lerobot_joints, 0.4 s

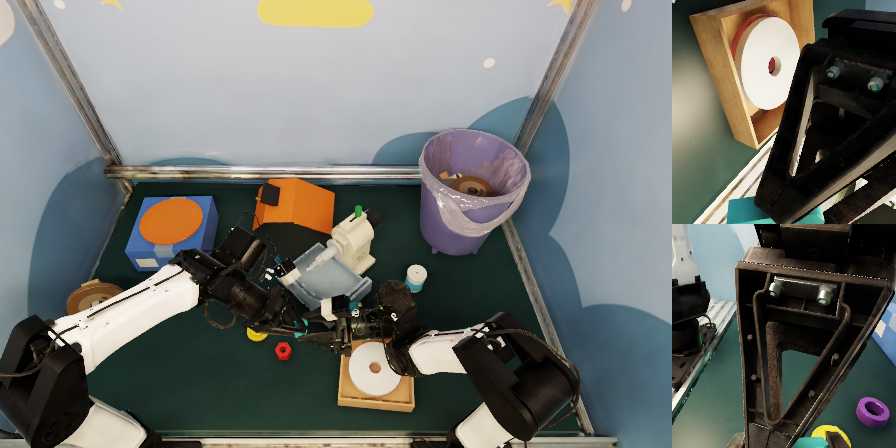R joints 34 90 25 58 -58 -11, 203 3 166, -2 100 -6, 100 3 9, 35. L joints -33 88 65 -45 49 -27, 199 21 171, -22 -76 -62, -19 -59 79, 29. Camera -133 -43 882, 64 -2 -76, 0 -100 2
{"right_j1.pos": 34.0, "right_j2.pos": 89.8, "right_j3.pos": 24.7, "right_j4.pos": 57.9, "right_j5.pos": -58.0, "right_j6.pos": -10.9, "right_grip.pos": 38, "left_j1.pos": -32.8, "left_j2.pos": 88.1, "left_j3.pos": 65.2, "left_j4.pos": -45.3, "left_j5.pos": 49.2, "left_j6.pos": -27.0, "left_grip.pos": 31}

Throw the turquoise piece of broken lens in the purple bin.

{"right_j1.pos": 34.3, "right_j2.pos": 89.6, "right_j3.pos": 24.4, "right_j4.pos": 58.1, "right_j5.pos": -57.2, "right_j6.pos": -10.8, "right_grip.pos": 0, "left_j1.pos": -32.9, "left_j2.pos": 87.9, "left_j3.pos": 65.0, "left_j4.pos": -45.4, "left_j5.pos": 49.1, "left_j6.pos": -27.2, "left_grip.pos": 46}
